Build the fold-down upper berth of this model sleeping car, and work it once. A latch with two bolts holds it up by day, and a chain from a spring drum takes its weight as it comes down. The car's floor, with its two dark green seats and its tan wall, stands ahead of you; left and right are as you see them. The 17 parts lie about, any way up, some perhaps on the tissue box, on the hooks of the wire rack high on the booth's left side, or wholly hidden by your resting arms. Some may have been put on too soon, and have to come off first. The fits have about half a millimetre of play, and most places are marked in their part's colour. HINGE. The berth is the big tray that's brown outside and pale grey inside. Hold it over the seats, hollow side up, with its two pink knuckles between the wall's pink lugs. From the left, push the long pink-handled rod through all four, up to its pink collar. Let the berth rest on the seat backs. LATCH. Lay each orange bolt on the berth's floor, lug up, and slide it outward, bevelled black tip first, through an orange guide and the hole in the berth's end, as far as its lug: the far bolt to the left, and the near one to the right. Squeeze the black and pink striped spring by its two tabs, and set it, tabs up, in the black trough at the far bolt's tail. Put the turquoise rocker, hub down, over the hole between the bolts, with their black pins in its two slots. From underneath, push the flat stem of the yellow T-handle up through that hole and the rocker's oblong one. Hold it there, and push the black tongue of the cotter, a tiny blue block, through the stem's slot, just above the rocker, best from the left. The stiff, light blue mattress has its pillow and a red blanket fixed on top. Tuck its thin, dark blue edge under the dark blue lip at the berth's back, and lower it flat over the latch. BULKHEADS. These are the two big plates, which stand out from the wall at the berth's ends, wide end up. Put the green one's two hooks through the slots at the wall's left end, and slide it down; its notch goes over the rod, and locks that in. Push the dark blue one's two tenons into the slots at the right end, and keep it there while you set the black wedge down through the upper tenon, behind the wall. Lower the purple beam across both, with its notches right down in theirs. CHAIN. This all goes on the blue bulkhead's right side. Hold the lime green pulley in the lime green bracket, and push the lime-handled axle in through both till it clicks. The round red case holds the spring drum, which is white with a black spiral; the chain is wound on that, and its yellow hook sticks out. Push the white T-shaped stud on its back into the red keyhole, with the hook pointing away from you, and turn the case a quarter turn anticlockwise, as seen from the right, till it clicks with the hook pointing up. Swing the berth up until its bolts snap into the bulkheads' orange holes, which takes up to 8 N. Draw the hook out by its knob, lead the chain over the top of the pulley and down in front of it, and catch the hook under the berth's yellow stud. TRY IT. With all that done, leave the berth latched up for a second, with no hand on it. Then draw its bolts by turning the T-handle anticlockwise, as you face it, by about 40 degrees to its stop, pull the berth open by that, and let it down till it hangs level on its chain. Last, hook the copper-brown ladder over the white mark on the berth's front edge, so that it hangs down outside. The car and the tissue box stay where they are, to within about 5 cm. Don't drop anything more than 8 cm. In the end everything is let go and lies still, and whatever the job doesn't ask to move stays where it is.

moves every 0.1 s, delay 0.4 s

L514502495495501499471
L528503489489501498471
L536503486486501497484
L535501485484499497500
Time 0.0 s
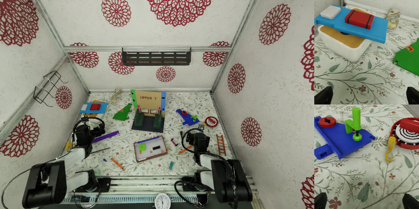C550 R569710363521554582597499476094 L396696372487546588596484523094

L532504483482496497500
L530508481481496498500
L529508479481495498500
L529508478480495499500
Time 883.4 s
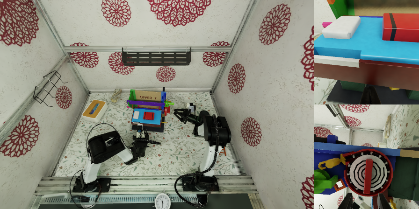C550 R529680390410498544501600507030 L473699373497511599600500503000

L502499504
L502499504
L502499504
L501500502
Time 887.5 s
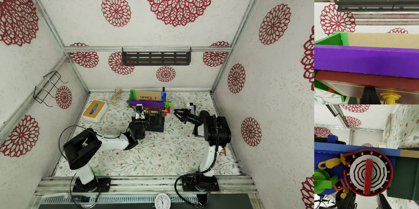C550 R529680390410498544501600507030 L475663386498498600600500502000

L500507493
L499510491499500500500
L498513490
L498517484496500502500
L498520479495500503500
L501520468495500504500
L504522460495499505500
L503523469495499506500
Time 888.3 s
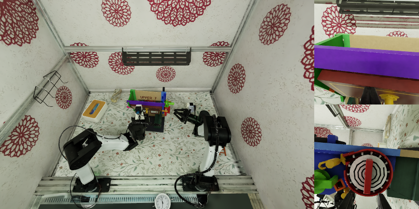C550 R529680390410498544501600507030 L475663385498496600600497502000

L511524474494497506540
L518526478493496506540
L523527478492496507530
L532530476492497509506
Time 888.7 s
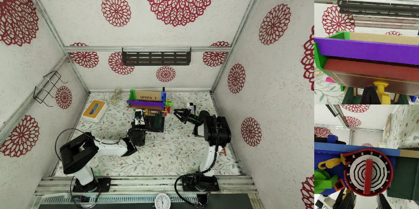C550 R529680390410498544501600507030 L477662375500496600600494500000

L531536477491496511500
L528537479491496512500
L517535485492496512500
L512533487493496512500
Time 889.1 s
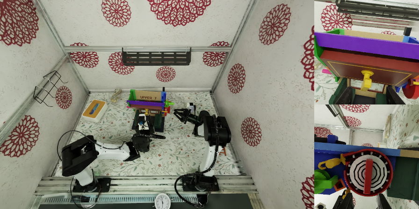C550 R529680390410498544501600507030 L484661368499497600599490500043

L510534488494496513500
L513533488494497513500
L512532488494498513500
L508530490495498513500
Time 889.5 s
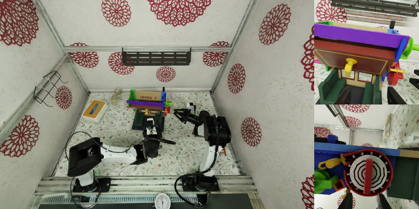C550 R529680390410498544501600507030 L494663362499501600599488501045

L505530492496498513500
L504530492496498514500
L505530492496498513500
L506527492496498513500
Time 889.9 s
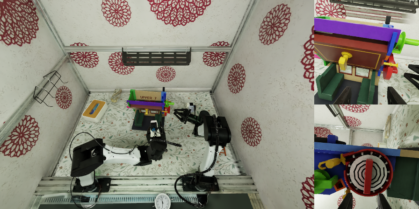C550 R529680390410498544501600507030 L499665359498504600599488503045

L504527493496498513500
L501528494497498513500
L498528496497498513500
L497527496497498513500
